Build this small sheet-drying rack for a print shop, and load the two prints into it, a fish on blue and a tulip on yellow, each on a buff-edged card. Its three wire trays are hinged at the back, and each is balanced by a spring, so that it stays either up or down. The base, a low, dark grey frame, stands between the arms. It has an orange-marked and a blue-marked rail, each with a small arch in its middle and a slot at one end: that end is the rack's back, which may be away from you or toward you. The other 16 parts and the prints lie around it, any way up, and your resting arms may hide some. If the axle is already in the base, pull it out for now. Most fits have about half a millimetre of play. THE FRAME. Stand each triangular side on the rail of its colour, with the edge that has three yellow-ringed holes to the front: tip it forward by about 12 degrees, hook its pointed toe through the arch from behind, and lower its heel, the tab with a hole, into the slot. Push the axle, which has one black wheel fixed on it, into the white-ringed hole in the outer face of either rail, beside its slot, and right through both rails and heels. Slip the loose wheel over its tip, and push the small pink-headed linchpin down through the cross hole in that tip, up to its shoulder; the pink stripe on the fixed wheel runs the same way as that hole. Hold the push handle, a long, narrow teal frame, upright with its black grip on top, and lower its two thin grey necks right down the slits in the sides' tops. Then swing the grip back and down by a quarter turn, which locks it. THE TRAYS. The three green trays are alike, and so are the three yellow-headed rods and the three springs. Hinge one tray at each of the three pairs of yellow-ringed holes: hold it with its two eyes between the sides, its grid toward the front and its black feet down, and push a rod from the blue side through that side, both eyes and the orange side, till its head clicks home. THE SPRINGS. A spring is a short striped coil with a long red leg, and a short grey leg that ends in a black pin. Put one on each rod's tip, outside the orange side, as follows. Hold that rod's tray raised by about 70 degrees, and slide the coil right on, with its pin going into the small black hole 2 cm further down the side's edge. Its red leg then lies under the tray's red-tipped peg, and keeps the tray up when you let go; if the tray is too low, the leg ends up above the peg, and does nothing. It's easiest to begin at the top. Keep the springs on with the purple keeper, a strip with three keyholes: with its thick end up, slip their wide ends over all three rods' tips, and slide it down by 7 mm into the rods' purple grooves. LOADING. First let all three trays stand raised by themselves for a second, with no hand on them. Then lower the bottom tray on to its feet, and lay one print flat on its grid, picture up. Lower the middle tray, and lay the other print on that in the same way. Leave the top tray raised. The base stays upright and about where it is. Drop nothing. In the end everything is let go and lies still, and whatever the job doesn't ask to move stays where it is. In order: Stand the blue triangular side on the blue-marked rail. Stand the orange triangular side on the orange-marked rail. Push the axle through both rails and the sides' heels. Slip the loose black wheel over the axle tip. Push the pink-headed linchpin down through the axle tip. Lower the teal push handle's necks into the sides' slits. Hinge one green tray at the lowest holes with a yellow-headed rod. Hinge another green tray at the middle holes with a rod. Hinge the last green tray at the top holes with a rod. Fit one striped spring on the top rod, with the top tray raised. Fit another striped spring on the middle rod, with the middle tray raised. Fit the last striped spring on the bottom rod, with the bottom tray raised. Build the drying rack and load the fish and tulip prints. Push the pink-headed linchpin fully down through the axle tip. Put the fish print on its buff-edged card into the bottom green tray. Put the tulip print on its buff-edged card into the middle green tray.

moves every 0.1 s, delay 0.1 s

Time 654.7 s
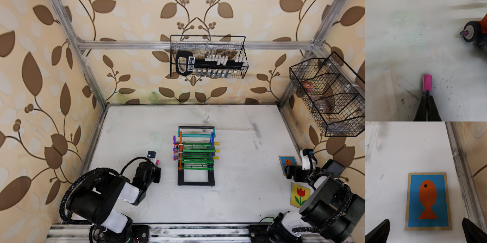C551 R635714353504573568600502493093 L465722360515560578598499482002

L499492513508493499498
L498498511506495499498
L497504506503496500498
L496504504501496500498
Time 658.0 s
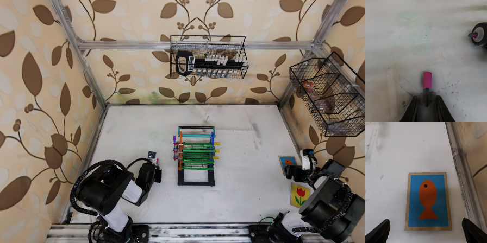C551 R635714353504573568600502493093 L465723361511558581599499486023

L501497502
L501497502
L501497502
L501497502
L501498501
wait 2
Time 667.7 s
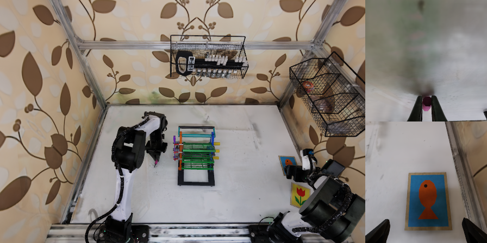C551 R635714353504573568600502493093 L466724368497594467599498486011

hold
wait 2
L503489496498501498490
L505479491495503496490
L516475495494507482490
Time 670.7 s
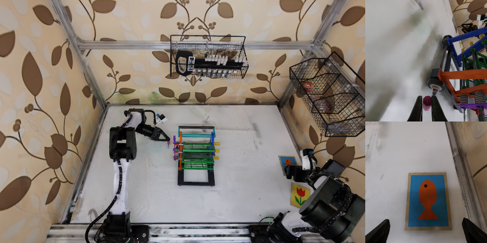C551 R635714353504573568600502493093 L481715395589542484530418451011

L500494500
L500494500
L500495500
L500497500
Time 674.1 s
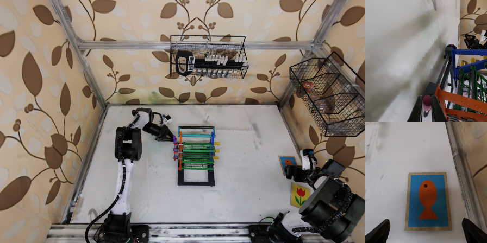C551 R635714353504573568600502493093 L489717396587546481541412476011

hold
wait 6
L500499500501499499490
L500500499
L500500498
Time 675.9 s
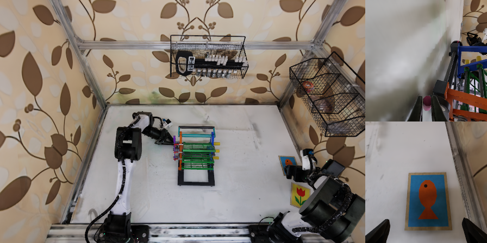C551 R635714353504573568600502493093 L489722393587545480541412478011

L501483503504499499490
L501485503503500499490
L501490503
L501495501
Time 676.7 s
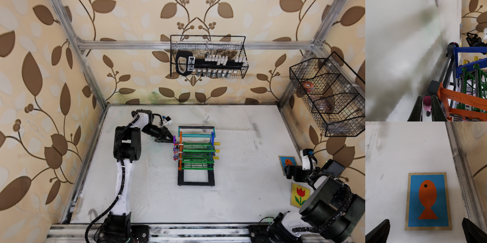C551 R635714353504573568600502493093 L489718395587547482541413473011

L501500497
L500504497
L499506499
L499507500
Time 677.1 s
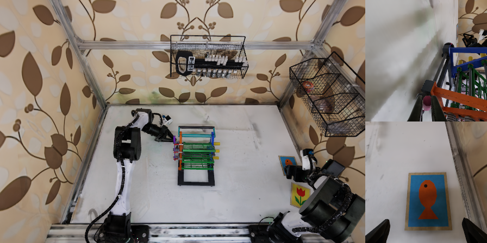C551 R635714353504573568600502493093 L489716394588545481540412476011

L499507500
L500507500
L500507500
L499507500
L499506500
L499505499
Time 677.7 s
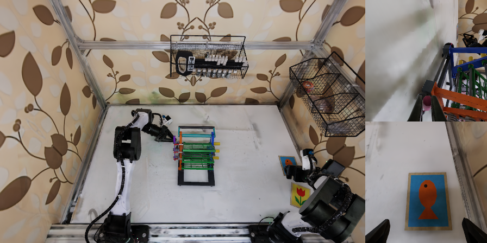C551 R635714353504573568600502493093 L489716394588545482540412475011

L500505499
L500505499
L499504499
L499503499
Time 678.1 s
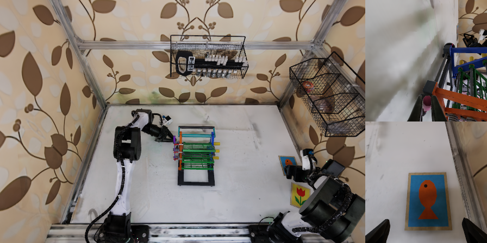C551 R635714353504573568600502493093 L489717394588545482540412475011

L499503499
L500503499
L500502499
hold
hold
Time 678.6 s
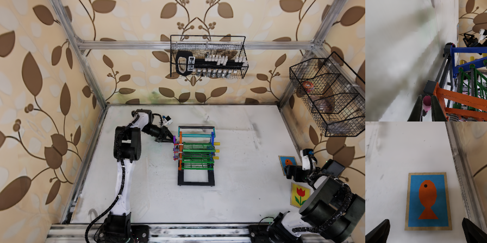C551 R635714353504573568600502493093 L489717394588545482540412475011

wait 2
L499501499
L499502499501500501490
L499502498
hold
L499500500503500501490
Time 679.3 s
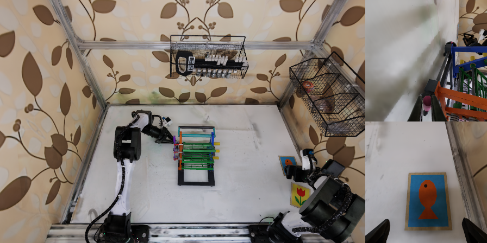C551 R635714353504573568600502493093 L489718393588543481539411478011

L499499501504500502490
L499499500504501502490
L499498502505501502490
L499498502506501502490
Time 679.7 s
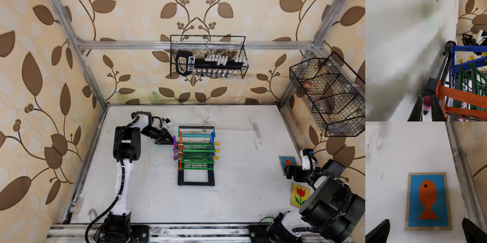C551 R635714353504573568600502493093 L489719392588543481539410480011

L499498502506501502490
L499497503506501503490
L499497504506501503490
L499497504506501503490
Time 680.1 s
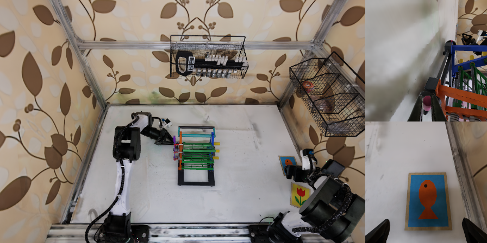C551 R635714353504573568600502493093 L489719391589542481539410480011

L499497504506501503490
L499497504505501502490
L499498503503501502490
L499498503
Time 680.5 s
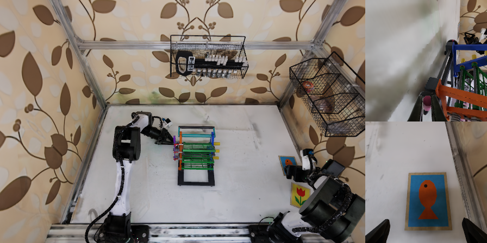C551 R635714353504573568600502493093 L489719391587545481541411477011

L499498503
L499498503
L499498503
L500498502
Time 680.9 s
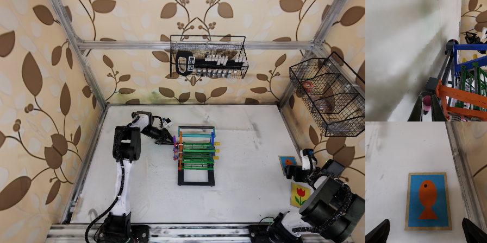C551 R635714353504573568600502493093 L489719391587546481542412477011

L501498502
L501498501
L501498501
hold
L500499507509499497490
L498499513518499495490
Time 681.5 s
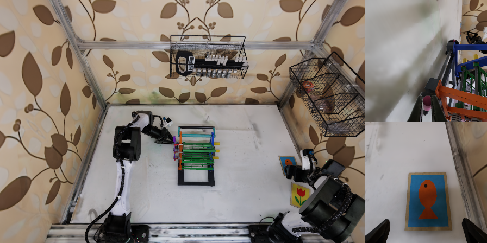C551 R635714353504573568600502493093 L489718392586547481542413475011

L498497512525500494490
L499496513531501493490
L499495511533501493490
L499494510534502493490
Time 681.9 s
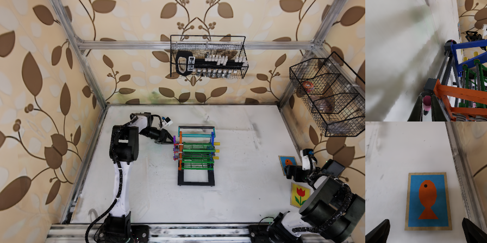C551 R635714353504573568600502493093 L489716391589545491537418456011

L499494509534502494490
L498494509533503494490
L498494506531503495490
L498495504529503495490
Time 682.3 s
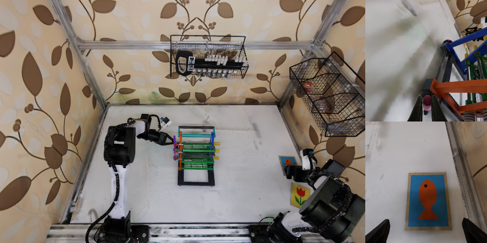C551 R635714353504573568600502493093 L489715390591542499533428439011

L497497500522502497490
L497500497515501498490
L497501498509501499490
L497502499506500499490
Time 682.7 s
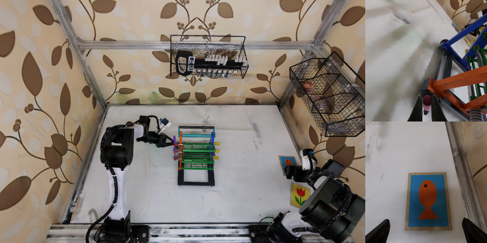C551 R635714353504573568600502493093 L489714389592540503530438427011

L497501500504500500490
L497501500
L497501500
L497501500
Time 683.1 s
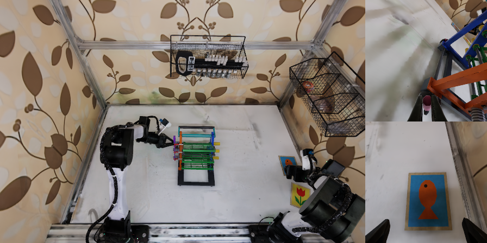C551 R635714353504573568600502493093 L489714389592540503529439426011

L497501501
L497501501
L497501501
L497501501
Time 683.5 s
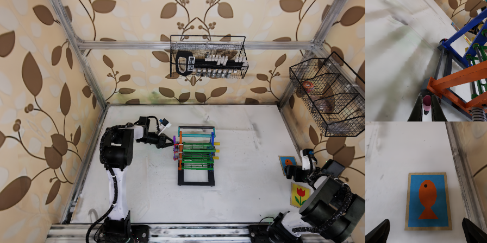C551 R635714353504573568600502493093 L489714389592539504529440425011

L497501501
L498501501
L498501501
L498501501
L498501501
L498501501
hold
L500499502506501500490
L501497504513503499490
L501494504522504498490
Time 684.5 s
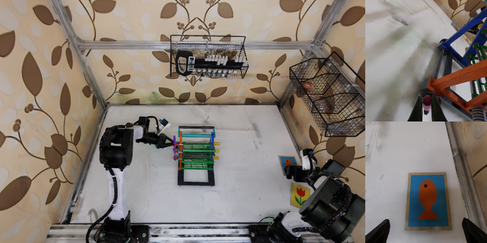C551 R635714353504573568600502493093 L489714388592539504528442423011

L501492505528505497490
L501492504532505497490
L501492504533505497490
L500492504533505497490
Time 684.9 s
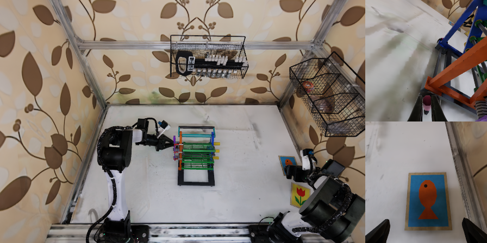C551 R635714353504573568600502493093 L489713387593534510523464410011

L500492503533505498490
L500493502531505498490
L500495501529505499490
L500497499520504499490
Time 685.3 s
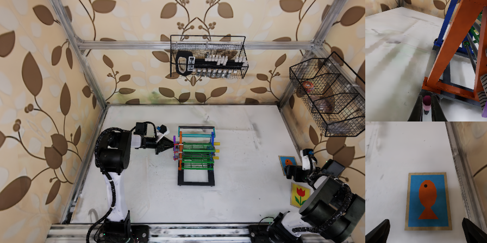C551 R635714353504573568600502493093 L489712385594530513518485403011

L500500497512502500490
L500500499507501500490
L500500500504500500490
hold
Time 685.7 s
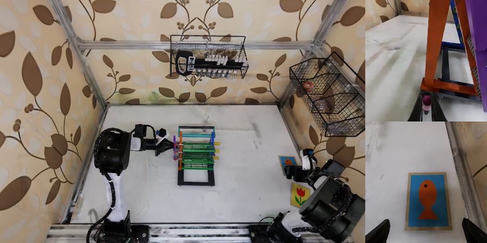C551 R635714353504573568600502493093 L489712384595529514516495401011

hold
hold
hold
L501500500
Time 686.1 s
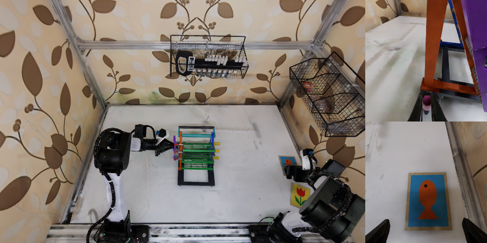C551 R635714353504573568600502493093 L489712384595528514516496401011

L502500499
L502500499
L502500499
L502500499499500500520
L502500499498501500520
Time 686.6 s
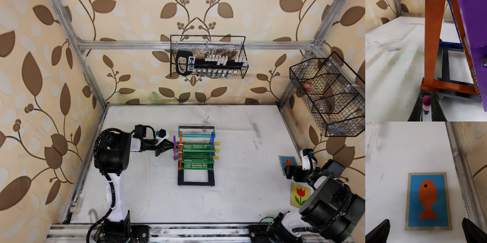C551 R635714353504573568600502493093 L489712384595529515517498401013

L502500498498501500516
L507497493497503498500
L509496492497504497500
L507496493497504497500
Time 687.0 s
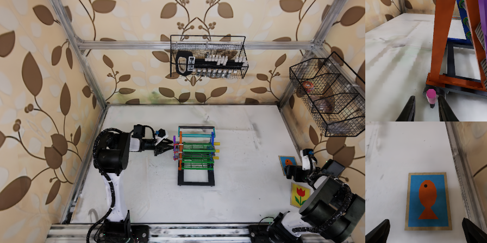C551 R635714353504573568600502493093 L487714385593531518519498402029

L506496494498503497500
L505495495498503497500
L504495497500502497500
L502496498
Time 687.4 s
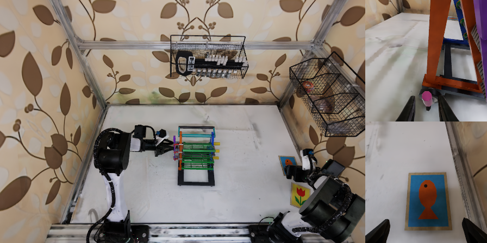C551 R635714353504573568600502493093 L488713384594530516518496402029

L501497500
L500498501
L500498501
hold
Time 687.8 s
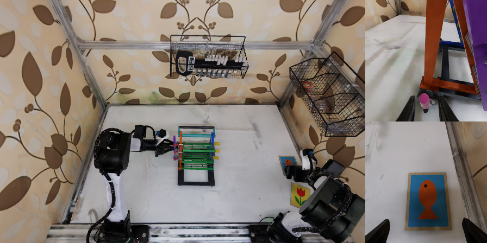C551 R635714353504573568600502493093 L489713384595529515517496401029

hold
hold
hold
L496501497499501500500
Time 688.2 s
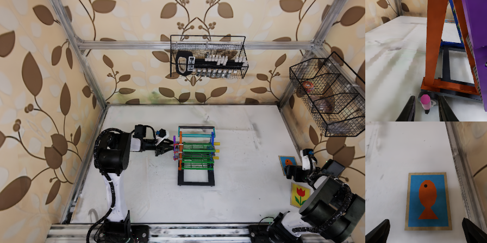C551 R635714353504573568600502493093 L489712384595528515517497401029

L492501494498501501500
L487500493497502500500
L483498494
L480495496
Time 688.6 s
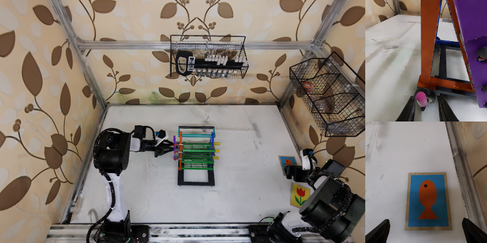C551 R635714353504573568600502493093 L487713383595529513515495401029

L480495495
L481494494
L482493494
L482493495
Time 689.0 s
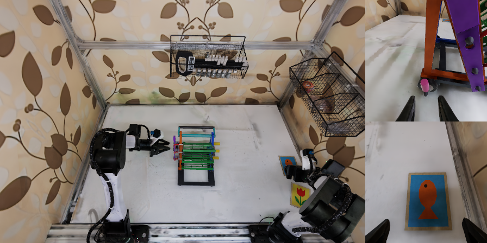C551 R635714353504573568600502493093 L480711383595529514515496401029

L482494496499500500500
L485494499
L487496501500499500500
L492497500
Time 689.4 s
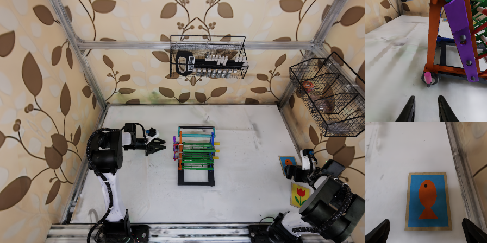C551 R635714353504573568600502493093 L476709384594529515516497401029

L495499498
L497500497
L498500497
L497500498
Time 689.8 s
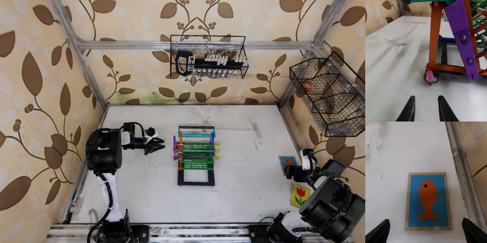C551 R635714353504573568600502493093 L476709384594529515516498401029

L497500498
L498499498
hold
hold
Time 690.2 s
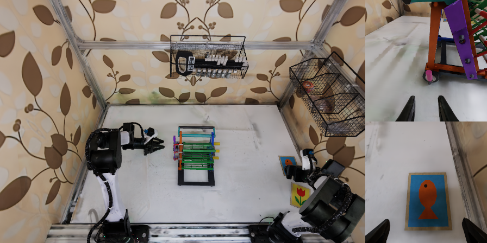C551 R635714353504573568600502493093 L475709383594529515516497401029

hold
hold
hold
hold
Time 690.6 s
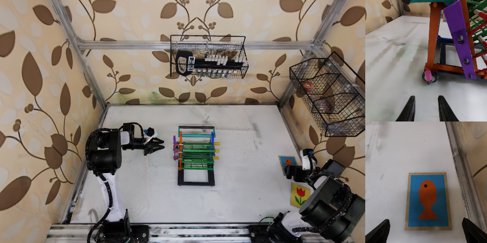C551 R635714353504573568600502493093 L475709383595529514516496401029

R498505495494501502500 L497497494499501500492
R495509490489501503500 L494495487498502499492
R496508488485501503500 L489491482497502500500
R497505490485500502500 L486489478496502502500
R499501494488500501500 L485487475498504509500
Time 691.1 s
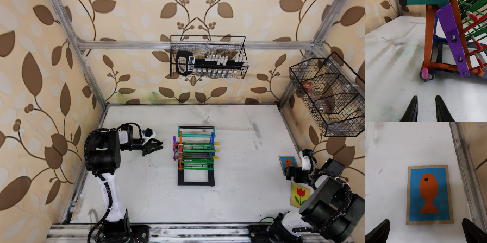C551 R634715351503579562600503492093 L472707380595529513515495401022

R500500496490499500500 L485488473499507516500
R500500498494499500500 L494491476504512531500
R501499501497499500500 L502495478507517544500
L506491478511519550500
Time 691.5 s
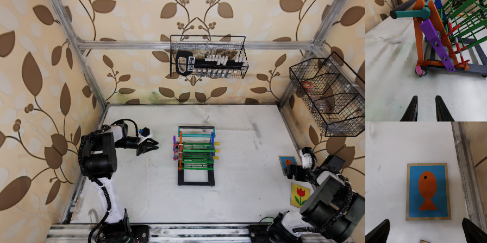C551 R634714351503582557600502492093 L471698375586551508505507400022

L506488478513520552500
L495483478515516551500
L485479479517513551500
L479469479520511550500
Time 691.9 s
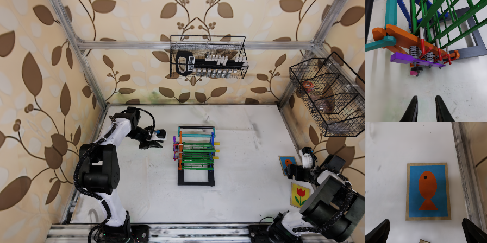C551 R635714351503582557600502492093 L476689370561579506481522404022

L475461480522510549500
L471453481524508546500
L468450482525505543500
L464449482525502540500
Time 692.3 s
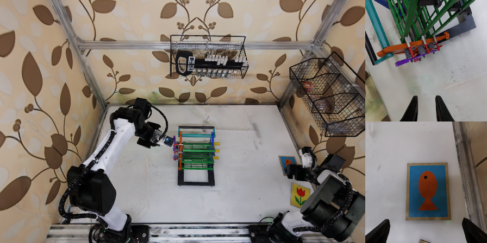C551 R635714351503583556600502493093 L474671363529593523457535416022

L463448482525500537500
L461446483526497533500
L459444485527494530500
L466443487529488521500
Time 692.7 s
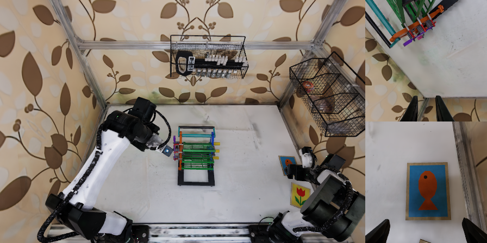C551 R635714351503583556600502493093 L468653354507588546443541429022

L474442489532483513500
L504469498526479496500
L531495507520477482500
L547522512512477476500
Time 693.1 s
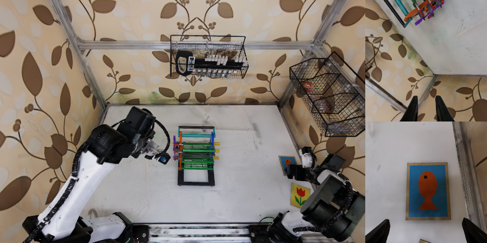C551 R635714351503583556600502493093 L469641346502575566447557437022

L553534513508477475500
L552533509508477474500
L550531504509478473500
L548532498508478472500
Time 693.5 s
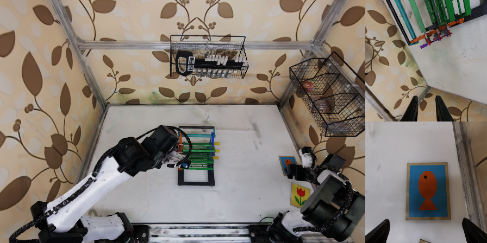C551 R635714351503583556600502493093 L486656344509575565466564431022

L546533494508478472500
L543532489507480472500
L540532486507482473500
L534531490506486478500
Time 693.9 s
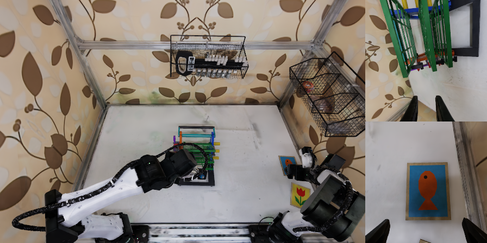C551 R635714351503583556600502493093 L499670335517574565486567427022

L529529494506490483500
L515524509507491491500
L504522519507492498500
L501512520507493500500
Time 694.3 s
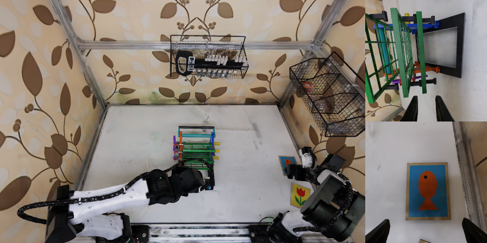C551 R635714351503583556600502493093 L504681332521573564493567426022

L501504517507494500500
L502499513507495499500
L501499511507495499500
L501500511507495500500
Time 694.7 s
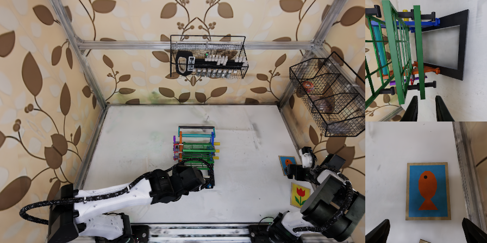C551 R635714351503583556600502493093 L504682334521573565494567426022

L500500511507495500500
L499500510506495500500
L498499507505496500500
L498497505504497500500
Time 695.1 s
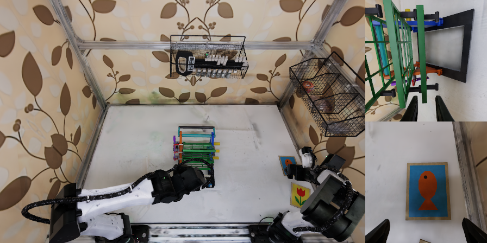C551 R635714351503583556600502493093 L505682335519571568495570429022

L498498503502498500500
hold
hold
hold
